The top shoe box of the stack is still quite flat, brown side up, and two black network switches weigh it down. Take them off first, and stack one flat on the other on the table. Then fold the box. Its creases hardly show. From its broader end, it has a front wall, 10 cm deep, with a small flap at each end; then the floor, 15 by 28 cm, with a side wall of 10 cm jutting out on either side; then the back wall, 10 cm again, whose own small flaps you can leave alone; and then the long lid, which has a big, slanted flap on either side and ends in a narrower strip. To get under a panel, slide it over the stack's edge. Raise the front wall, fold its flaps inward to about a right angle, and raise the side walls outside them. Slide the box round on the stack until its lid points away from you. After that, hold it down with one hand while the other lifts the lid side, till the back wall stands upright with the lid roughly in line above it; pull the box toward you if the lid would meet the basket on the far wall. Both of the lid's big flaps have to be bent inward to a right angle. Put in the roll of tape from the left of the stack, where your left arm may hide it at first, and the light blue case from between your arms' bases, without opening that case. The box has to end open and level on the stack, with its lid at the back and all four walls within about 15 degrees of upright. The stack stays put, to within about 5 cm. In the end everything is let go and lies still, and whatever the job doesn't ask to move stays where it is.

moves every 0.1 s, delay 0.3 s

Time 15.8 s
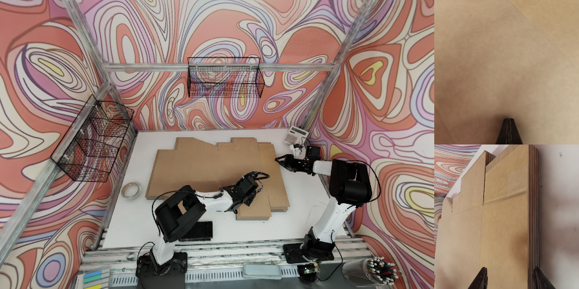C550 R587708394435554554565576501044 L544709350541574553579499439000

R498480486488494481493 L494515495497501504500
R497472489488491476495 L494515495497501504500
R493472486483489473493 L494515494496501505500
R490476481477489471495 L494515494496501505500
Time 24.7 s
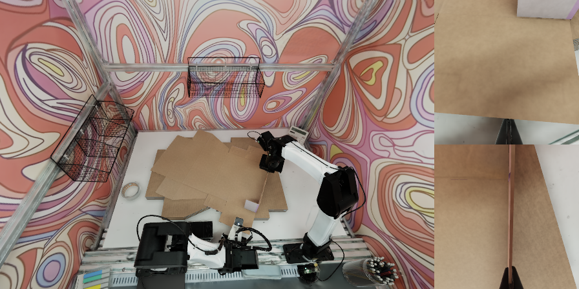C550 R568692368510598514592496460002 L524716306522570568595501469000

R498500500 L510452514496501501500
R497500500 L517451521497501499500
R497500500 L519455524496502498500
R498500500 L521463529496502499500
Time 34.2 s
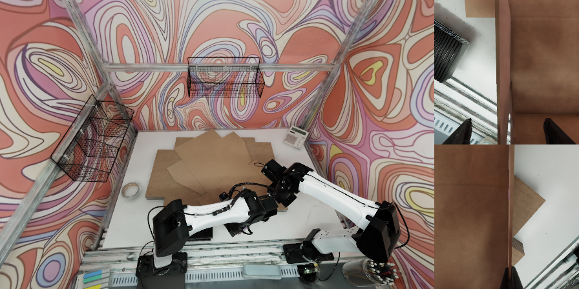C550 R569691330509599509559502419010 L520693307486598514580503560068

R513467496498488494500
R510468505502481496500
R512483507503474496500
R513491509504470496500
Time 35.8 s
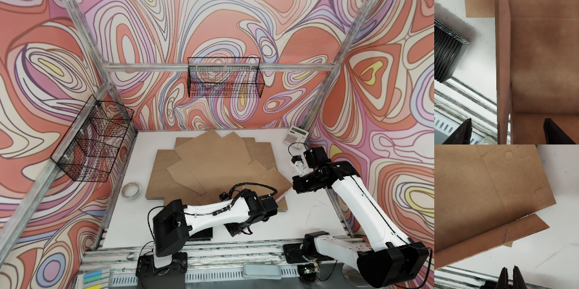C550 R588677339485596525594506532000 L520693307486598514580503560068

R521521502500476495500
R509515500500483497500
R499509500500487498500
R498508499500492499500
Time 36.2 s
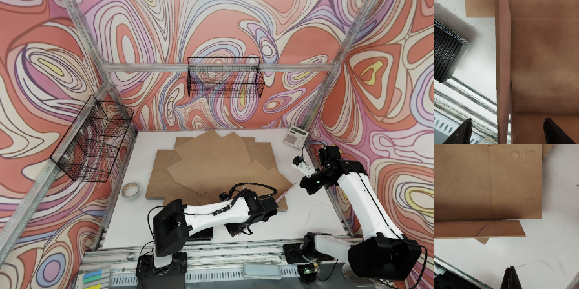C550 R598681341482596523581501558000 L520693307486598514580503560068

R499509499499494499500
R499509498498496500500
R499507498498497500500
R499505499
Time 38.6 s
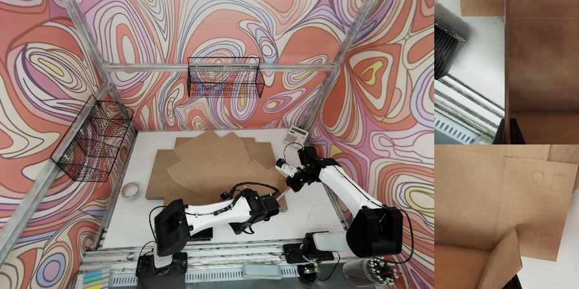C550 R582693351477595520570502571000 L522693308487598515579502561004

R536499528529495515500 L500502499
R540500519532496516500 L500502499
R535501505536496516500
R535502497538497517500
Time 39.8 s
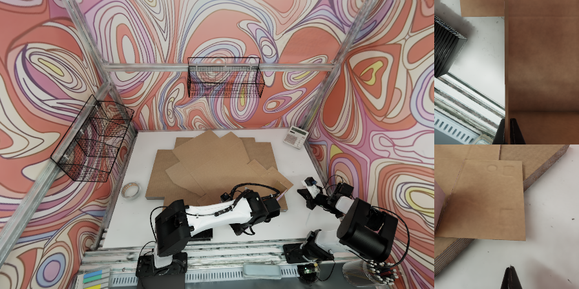C550 R605712349449555566577496563000 L522693307486598515579502562004

R486497521502491503500
R486494524502490503500
R486496521498491505500
R484499516495492506500
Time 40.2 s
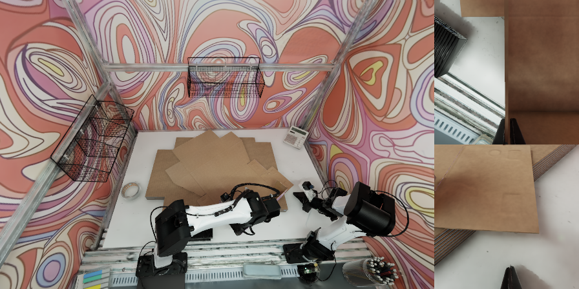C550 R601718353441551562572498570000 L522693307486598515579502561004

R487488507490497506500
R490477498487501506500
R494465495488506504500
R495457496491507501500
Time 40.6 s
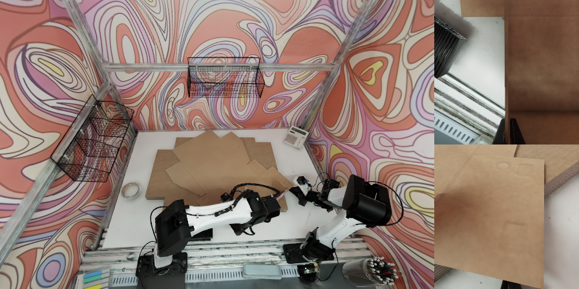C550 R596717357434552555565502576000 L522693307486598515579502561004

R491459494492508499500
R489462492492509499500
R484468489493510498500
R481473485493510498500
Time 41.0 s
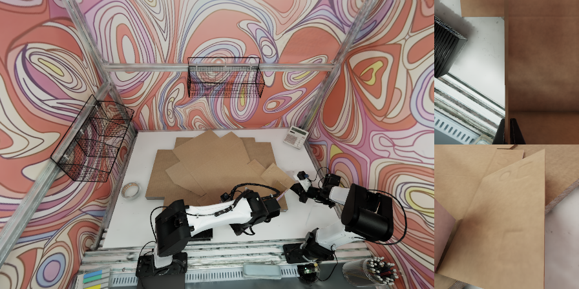C550 R594706356436554555567504574000 L522693307486598515579502561004

R479483483494509498500
R481491484494509499500
R481487492502504500500
R479478499510499501500
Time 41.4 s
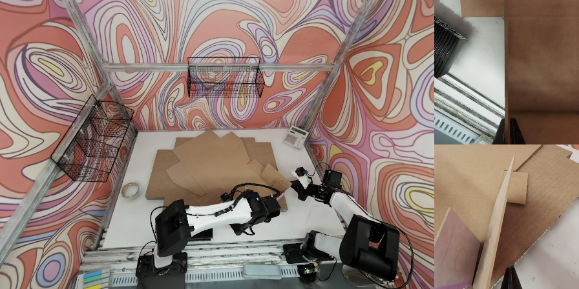C550 R587694352441556558570499572000 L522693307486598515579502561004

R502485515516499506500 L498501499499500501497
R525494528520501512500 L496501499
R535509529506509519500 L495494498499503501497
R532515526493515522500 L495487497499506501497
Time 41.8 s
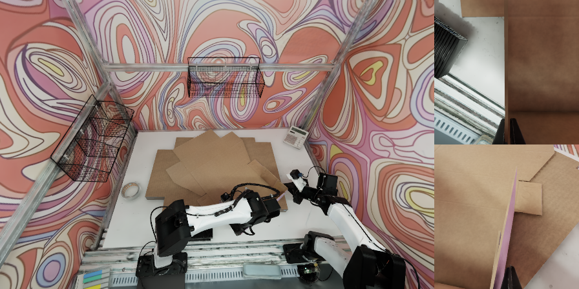C550 R580690350439552561568495573000 L522693307486598515579502561004

R519503523490515521500 L493487497500511500497
R515499522488515521500 L491488498500516498497
R515499522486516521500 L485489498500520498497
R515498524485516520500 L480488498500524498497
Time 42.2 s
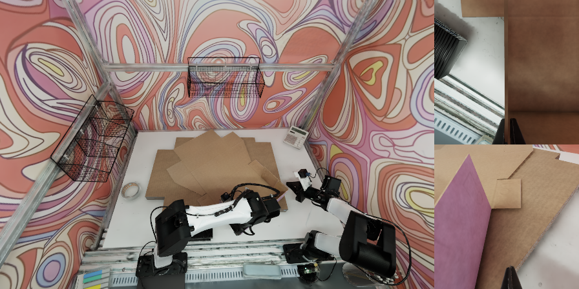C550 R589700356439546564577517562000 L522693307486598515581503558004

R514498536483516519514 L477488503500525499497
R514501547480516518512 L476488508500526498497
R512503557476515518523 L477488514501526498497
R508504560474515518513 L476488519501526498497
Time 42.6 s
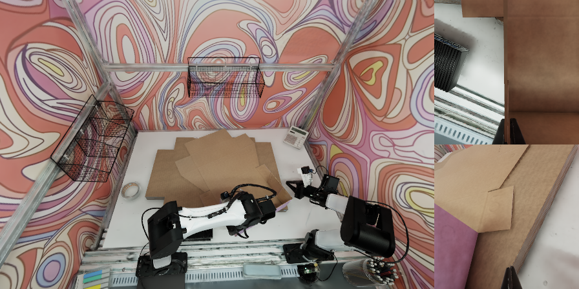C550 R592704360438546564579543544003 L517693306488598517591503541004

R507503561474514517521 L479488520501525498497
R505504558475514516514 L480488520501524498497
R505503550480511512512 L483489517501520498497
R505502543484509509505 L486489513501517497497
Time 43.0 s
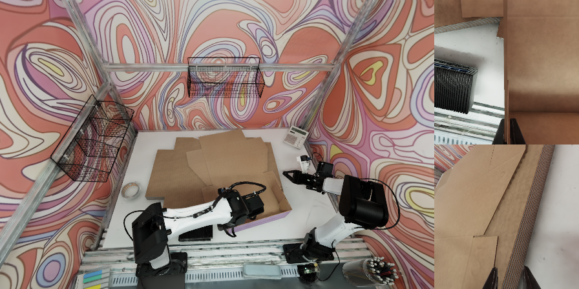C550 R593706379436550558573565524032 L510693311492598519598504521004

R505501537488507507500 L489493509501512497497
R505501535491506505500 L491496506502508497497
R504500534494505503500 L491498501501504498497
R504498534497504501500 L490501499500501499497
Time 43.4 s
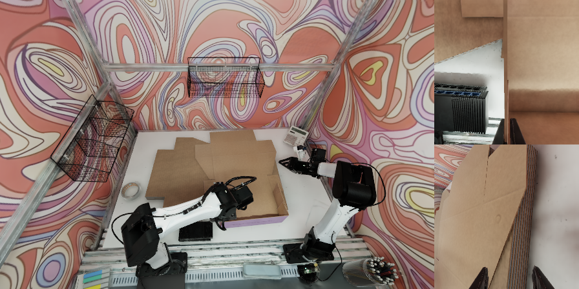C550 R593707394434553554566575507043 L506693316495598520600503507004

R504497525499503500500 L491501499
R504497515 L492501499
R504498508 L492501499
R504497507 L492501499
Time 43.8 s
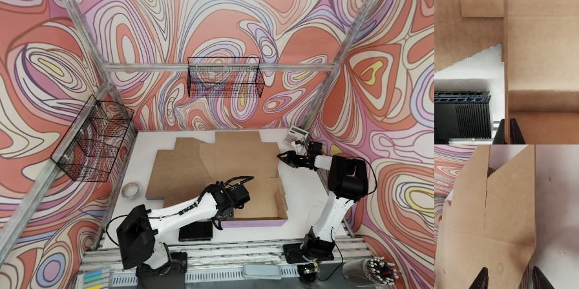C550 R593708403434553553564577503043 L505693316497598521600502501004

R504497507 L492501499
R504497507 L492500499
R504497506 L492501499
R503499504 L492501499
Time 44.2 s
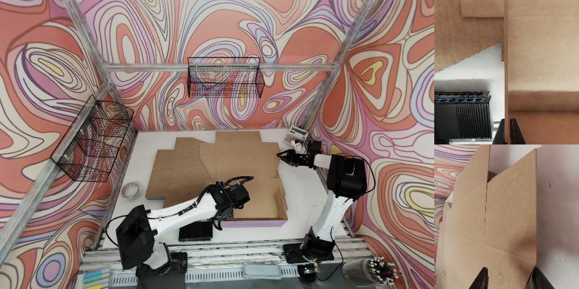C550 R593708403434553553564577502043 L505693316498598521600502501004

R501500502 L492501499
L492501499
L492501499
L492501499
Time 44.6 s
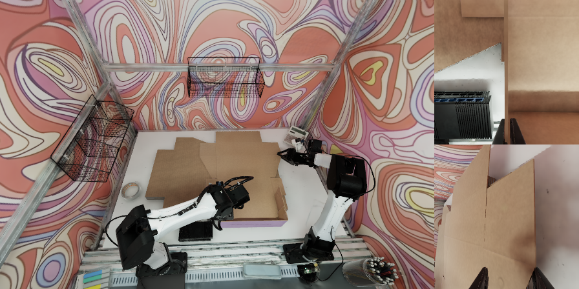C550 R594707404435554554564576501043 L505693316498598521600502501004

L492501499
R501502501502501499500 L497500500
R501505502503503499500 L501500500
R497508500502503499500
R491511497501503500500
R486511494499501500500 L499500501500497499497
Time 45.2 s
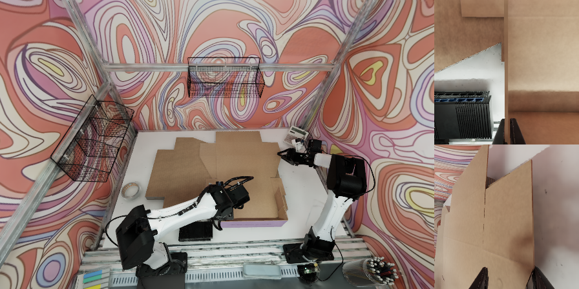C550 R594707405436554555565576501043 L505693316497598521600502501004

R484510492498500500500 L500500501500497499497
R490504489496500498500 L500500501500497499497
R496500485494500496500
R500494484493498490496 L500500501500497499497
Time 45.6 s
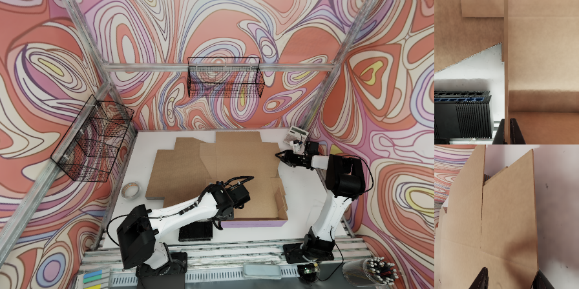C550 R590711404436555555565576499043 L505693316497598521600503502004

R502487483492495486500
R500475487492489479493
R500469489490486475495
R497470485483485471492 L500500501500497499497
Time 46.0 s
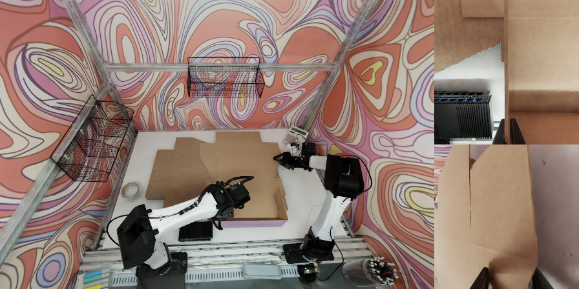C550 R589713400440565547571570492039 L505693316497598521600503502004

R494474478476485469494
R491482474472488468492
R490495469469492467495
R493507473475497466493
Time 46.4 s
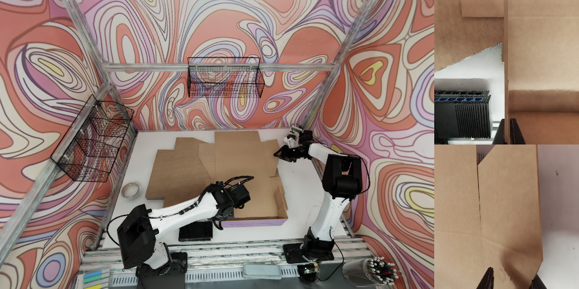C550 R587701403453581536586551497030 L505693316497598520600502503004

R495507482483500466495
R497504488491501470493
R498501495496502474495
R498501495497502481495
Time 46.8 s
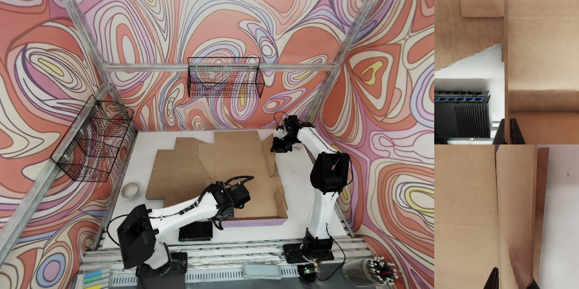C550 R580697402479596518598521500021 L505693317497598520600502503004

R497502497498501487500
R498503497498501494484
R499504498498500498485
R500504501499501500500
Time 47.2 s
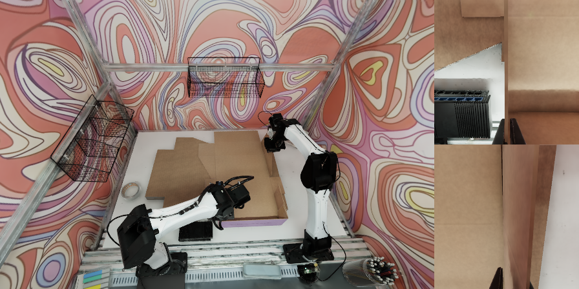C550 R575696402498598518600502501015 L505693316497598520600502504004

R502504505501502500500
R502496508507502500500
R502488511512503500500
R502475509519503499499
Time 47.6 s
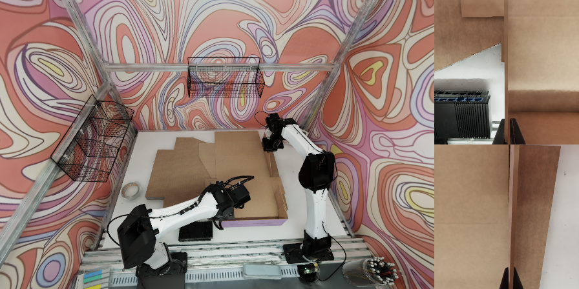C550 R574696402499598518600500503002 L505693317497598521600502503004

R502460509526504499499
R502446502532504499499
R503434498536505499499
R504425488538505500499 L498500499
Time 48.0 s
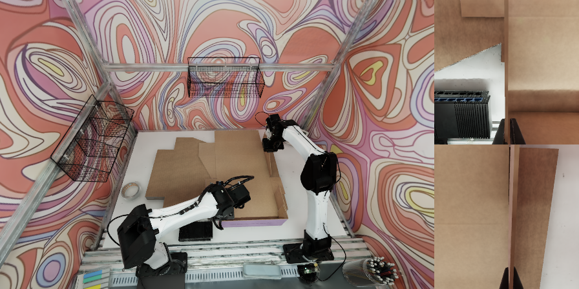C550 R574694401500597525600500503002 L505693317497598521600502503004

R504420481539505500499 L498500499
R506422471538505500499 L496498498499499501497
R506426464536505500499 L493496497
R506427459536506501499 L492491497499500503497
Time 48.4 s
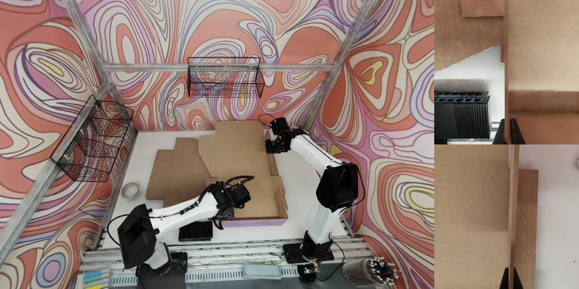C550 R575681394501586551600497502002 L506693317497598521600502503004

R506428455536506501499 L492486497499500503497
R505429457538506502499 L493483502499501502497
R503428461540505503499 L492482508501502502497
R499437469540504504499 L490486520502502502497
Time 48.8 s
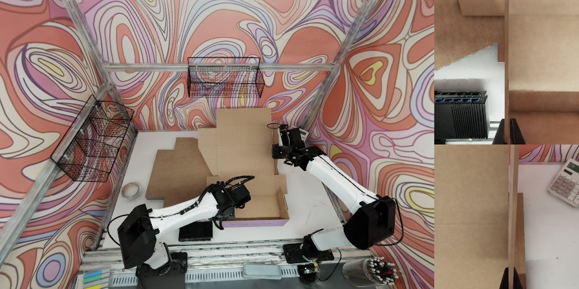C550 R576663380503566575600495500002 L507693316499598519600501502004

R495444475540502505499 L489489529503502502497
R491453483539500505499 L487490538503501503497
R489457488538498505499 L487491544503501503497
R487459493537497506499 L486490549504500502497
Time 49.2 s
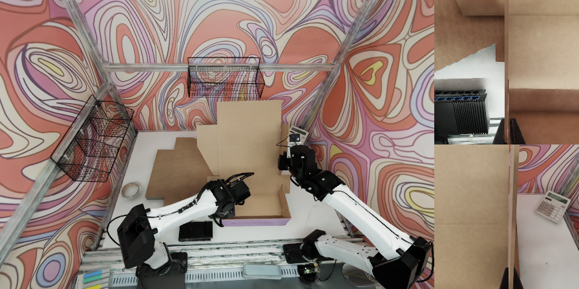C550 R575651366504540591600494498002 L506690319500598518600500501004

R485460495536496506499 L485489551505500502497
R486461499534495507499 L485488551506499502497
R487461501532495507499 L486487552507499502497
R489463502530496508499 L487487549508498502497
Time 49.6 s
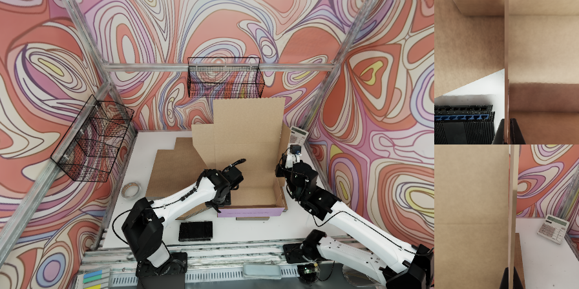C550 R571650364501516599600496500002 L502691331499599514600501502004

R491464500529496509499 L487487546508497502497
R493469497525496508499 L489487539508496501497
R495473496521496507499 L491487535508495501497
R496477494517496507499 L493488529509495500497
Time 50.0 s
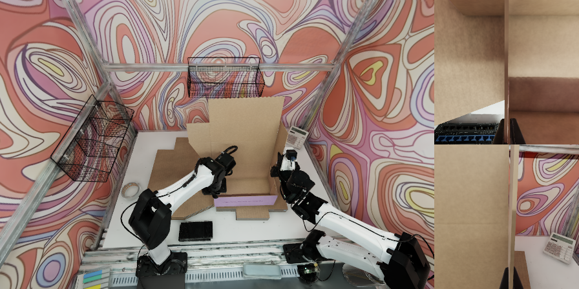C550 R568651367499499600600496501002 L499692343499599514600501503004

R498482492515496507499 L495491525509495500497
R498487492512496506499 L495495521509495500497
R499491492510496506499 L496498520509495500497
R498496493507496504499 L495501517508495501497
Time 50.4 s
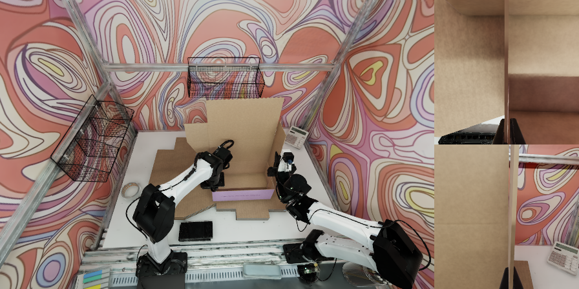C550 R566652368498491600600497501002 L497692348498599514600501504004

R497501494505496502499 L493504514506496502497
R497500495504496502499 L493503514506496502497
R496498495504496502499 L494502514506496502497
R496497495503496501499 L494500513506496501497
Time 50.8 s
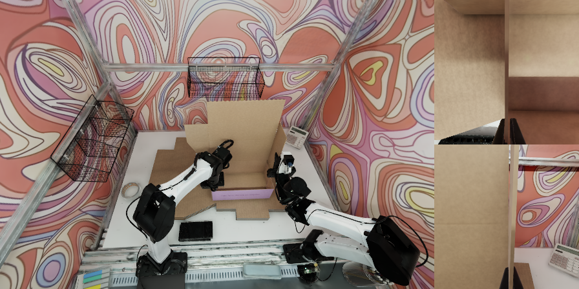C550 R567653367499488599600498501002 L497693348498599515600501504004

R497497495503496501499 L494500513505496501497
R497497495503496501499 L494500513506496501497
R497497495503496501499 L494500513506496501497
R497497495503496501499 L494500513505496501497
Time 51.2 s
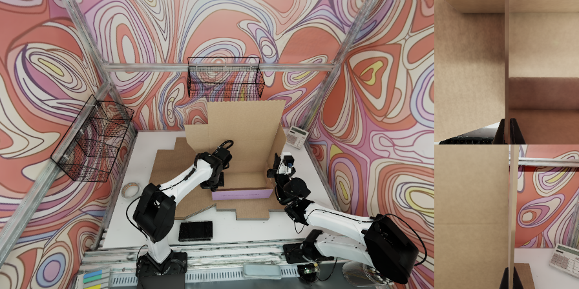C550 R567653367499488599600498501002 L497693348498599515600501504004

R496497496502497501499 L494500513505496501497
R496497498502497501499 L494500513506496501497
R496497499501498501499 L494500513506496501497
R497497499 L494500513506496501497
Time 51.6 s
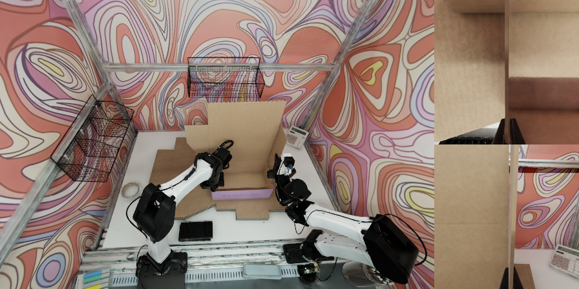C550 R567653366498486599600499502002 L497693348498599515600501504004

R497497499 L494500513506496501497
R497497499 L494500513506496501497
R497497499 L494500513506496501497
R497498499 L494500513505496501497
R497498499 L494500513505496501497
R498498500 L494500513506496501497
R498498500 L494500513506496501497
R498498500 L494500513506496501497
